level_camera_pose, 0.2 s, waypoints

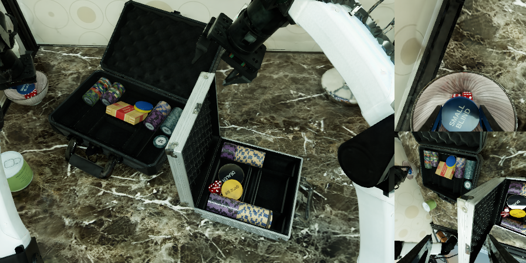R 27 436 481, -50 85 15, 81 52 -27, 69. L -475 656 670, -13 92 37, 95 1 32, 47. Camera 719, 0 79 61, 100 0 0
R507609370450585515581552473069 L381664418487592537595501532047

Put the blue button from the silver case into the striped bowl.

R507609370450585515581552473070 L381667418487592537595501532001
